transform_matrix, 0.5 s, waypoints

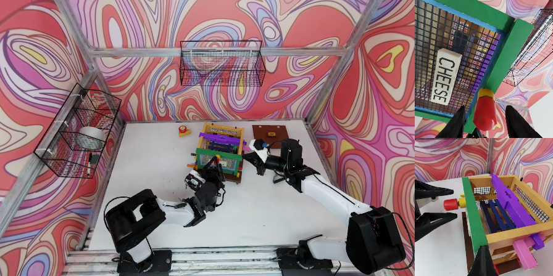R 335 -95 222, 47 82 -32, 88 -47 7, 0. L 320 21 204, 97 -23 -2, 10 36 93, 45. Camera -119 63 905, 63 -1 -77, -2 -100 -1
right matrix: 0.091 0.879 0.468 0.335 0.314 -0.471 0.824 -0.095 0.945 0.072 -0.319 0.222; gripper: 0.000
left matrix: 0.204 0.100 0.974 0.320 0.906 0.358 -0.226 0.021 -0.371 0.929 -0.018 0.204; gripper: 0.045

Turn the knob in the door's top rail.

right matrix: 0.125 0.890 0.439 0.329 0.324 -0.455 0.829 -0.091 0.938 0.039 -0.345 0.211
left matrix: 0.209 0.088 0.974 0.321 0.906 0.357 -0.226 0.022 -0.368 0.930 -0.006 0.206; gripper: 0.018
